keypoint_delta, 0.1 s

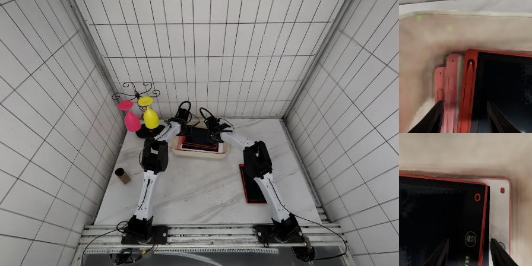R 94 853 652, 4 87 50, 100 1 -9, 49. L -103 853 700, 6 88 47, 100 -2 -9, 51. Camera 892, -1 77 63, 100 1 0

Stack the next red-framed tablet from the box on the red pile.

R511526496484504485493510485 L493524494506504481516512480
